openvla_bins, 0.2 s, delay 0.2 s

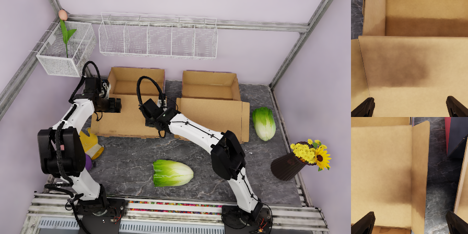R -70 7 929, -8 -9 99, 100 5 8, 91. L -319 -52 955, 6 2 100, 100 1 -6, 91. Camera 908, 2 -55 -83

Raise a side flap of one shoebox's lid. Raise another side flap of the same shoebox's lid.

129 128 137 128 128 129 255 112 137 125 130 133 128 255
